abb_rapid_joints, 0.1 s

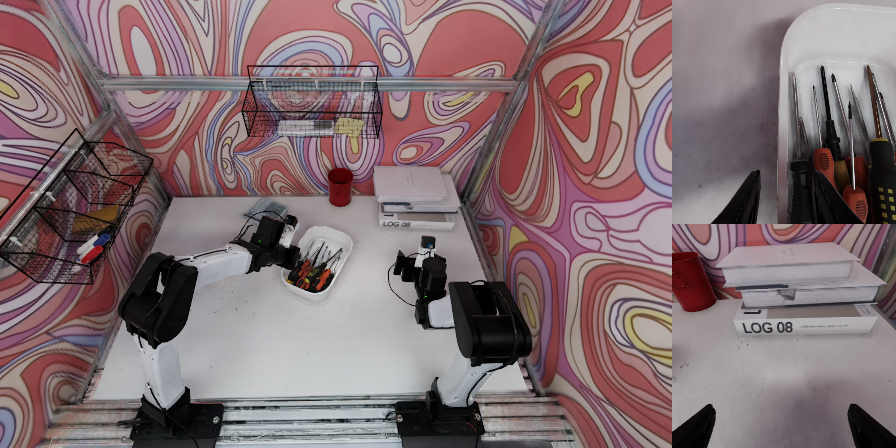R joints 1 99 25 54 3 3, 412 -306 92, 94 -4 -33, -6 -100 -5, 92. L joints -28 113 72 -10 2 -3, 438 67 64, 54 -32 -78, -43 -90 7, 35. Camera -122 -57 883, 64 -1 -77, -1 -100 0
T_ROB_R: MoveAbsJ [0.7,98.6,24.6,54.3,2.7,3.5], vmax, fine, tool0;
T_ROB_R: g_MoveTo 92.0;
T_ROB_L: MoveAbsJ [-27.9,112.8,71.5,-9.7,2.2,-2.7], vmax, fine, tool0;
T_ROB_L: g_MoveTo 34.8;

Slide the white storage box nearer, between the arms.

T_ROB_L: MoveAbsJ [-27.7,112.8,70.9,-9.5,2.4,-2.7], vmax, fine, tool0;
T_ROB_L: g_MoveTo 0.0;
